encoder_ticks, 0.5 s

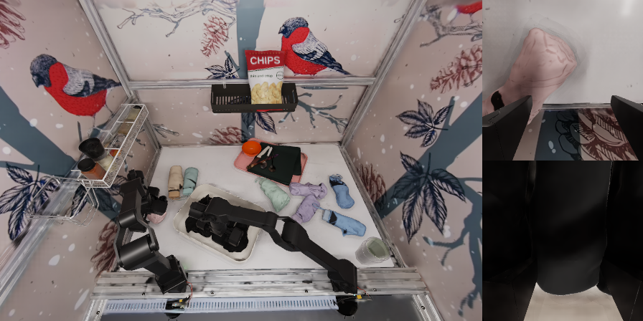R joints 70 144 131 -76 0 95, 170 154 35, 0 2 -100, -44 -90 -2, 58. L joints 28 88 60 -53 -11 121, 242 469 86, 4 24 -97, -100 5 -3, 75. Camera -131 62 875, 65 0 -76, -1 -100 -1
2839,3683,3536,1184,2047,3134,58,2363,3048,2730,1440,1925,3425,75

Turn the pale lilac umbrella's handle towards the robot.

2814,3511,3403,1215,2044,3123,58,2316,3108,2819,1412,1874,3594,76
